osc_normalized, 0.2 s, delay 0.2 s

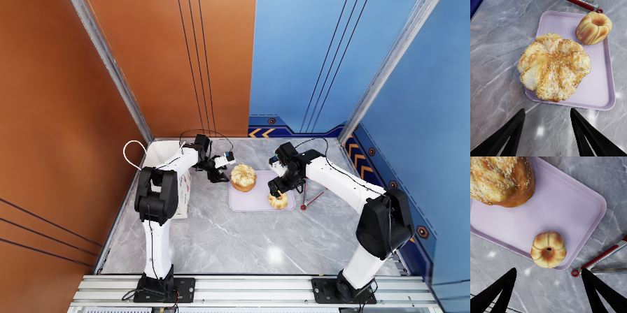R 343 -132 112, 17 9 -98, 48 -88 0, 94. L 439 111 79, 9 -65 -75, -99 -16 2, 65. Camera -54 60 793, 64 1 -76, 1 -100 0

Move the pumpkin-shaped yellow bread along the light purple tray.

[0.050, 0.028, -0.097, 0.044, -0.073, -0.025, -1.00, 0.014, -0.009, -0.028, 0.000, -0.025, 0.000, -0.39]
